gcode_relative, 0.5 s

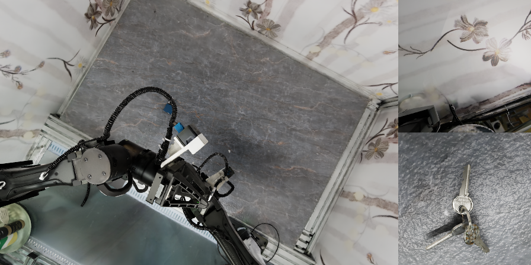R 114 -68 90, 5 -5 -100, -43 -90 2, 24. L 151 -29 509, 4 -98 18, -30 16 94, 31. Camera 234 31 920, 5 2 -100, 48 -87 1

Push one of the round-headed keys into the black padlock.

T1 G91 G1 X0.0 Y-0.5 Z-0.5 A0.0 B0.0 C0.0 S24.7
T2 G91 G1 X21.4 Y24.4 Z-31.7 A9.4 B2.3 C-4.5 S18.9
